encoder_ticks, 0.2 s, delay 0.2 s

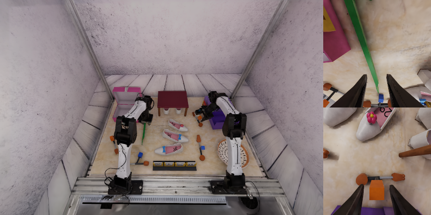R joints 2 140 127 -77 -27 -110, 474 -221 67, 0 45 -89, 94 31 16, 54. L joints -14 128 110 -74 -1 -3, 417 208 67, -1 3 -100, -19 -98 -2, 40. Camera -139 71 902, 65 2 -76, 0 -100 -2
2068,3638,3487,1175,1744,801,54,1890,3504,3303,1210,2040,2017,40

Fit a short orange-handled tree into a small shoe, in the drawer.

2076,3618,3454,1207,1750,816,54,1907,3473,3263,1230,2033,2070,40
